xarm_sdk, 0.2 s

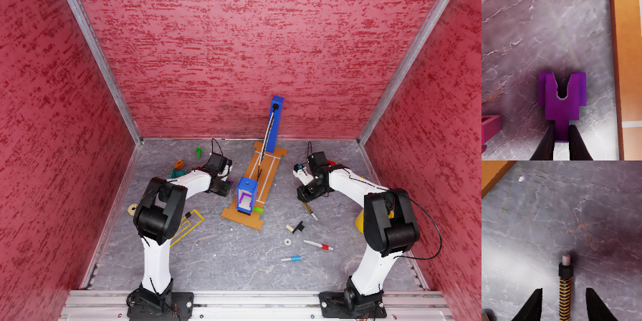R 381 -212 55, 25 13 -96, 47 -88 0, 41. L 434 132 27, 40 -18 -90, -42 -91 -1, 13. Camera -127 61 893, 64 -1 -77, 0 -100 1
right.set_servo_cartesian([381.5, -211.7, 55.1, 179.8, -16.2, 27.9])
right.set_gripper_position(393)
left.set_servo_cartesian([433.9, 131.8, 26.9, -179.6, -26.2, -25.2])
left.set_gripper_position(120)

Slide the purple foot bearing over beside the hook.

right.set_servo_cartesian([381.7, -211.6, 55.2, 179.8, -16.2, 27.9])
right.set_gripper_position(399)
left.set_servo_cartesian([432.9, 132.5, 23.8, -179.6, -25.7, -25.2])
left.set_gripper_position(0)
